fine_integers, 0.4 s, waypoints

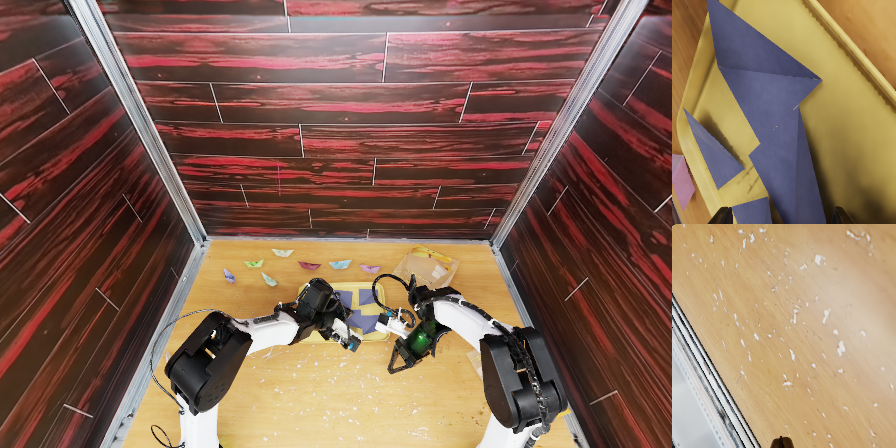R 219 -126 81, -40 58 -71, 45 -55 -70, 0. L 372 -5 43, 40 -59 -70, -53 48 -70, 42. Camera -57 -1 888, 70 4 -71, 4 -100 -1
21948,-12588,8127,-22435,-7743,2626,0,37215,-519,4299,-10324,25604,-11316,4205

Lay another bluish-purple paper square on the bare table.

21934,-12615,8113,-22436,-7745,2625,0,37031,-516,3814,-10581,25572,-10998,12
